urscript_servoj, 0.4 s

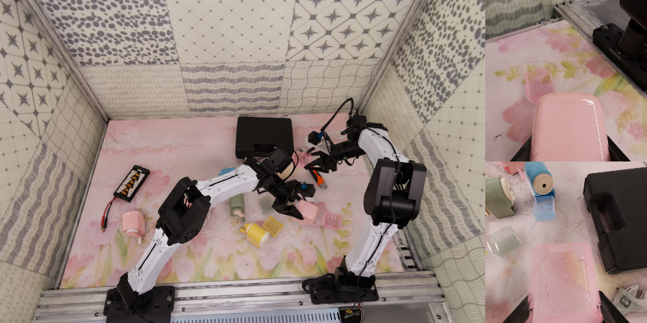R joints -11 113 88 -64 -50 -87, 393 -249 141, 16 74 -65, 97 -23 -2, 54. L joints -53 135 110 -36 50 53, 227 -205 108, -43 -72 -55, -87 50 2, 54. Camera -100 9 906, 55 -3 -84, -5 -100 0
servoj([-0.1911, 1.9638, 1.5321, -1.1089, -0.8645, -1.5204]) # right
rq_move(107) # right
servoj([-0.9288, 2.3617, 1.9211, -0.6238, 0.8677, 0.9263]) # left
rq_move(107) # left

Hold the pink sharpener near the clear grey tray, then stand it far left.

servoj([-0.1684, 1.9382, 1.4960, -1.0743, -0.8578, -1.4974]) # right
rq_move(160) # right
servoj([-0.8290, 2.1063, 1.7044, -0.5920, 0.8609, 0.8892]) # left
rq_move(157) # left
